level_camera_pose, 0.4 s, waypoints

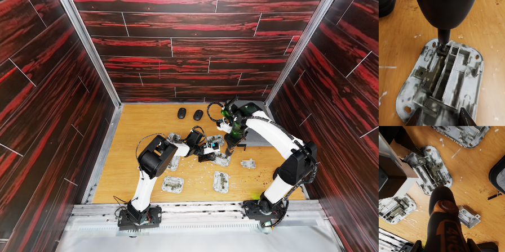R 231 681 402, 3 100 1, 75 -3 66, 43. L 154 845 405, 81 58 -3, -3 -1 -100, 32. Camera 862, 1 80 60, 100 -1 0
R558670351503600501575497566043 L538711351581558497497499400032

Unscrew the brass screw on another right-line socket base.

R558672350502600500572498570000 L535718349576565495500491400032
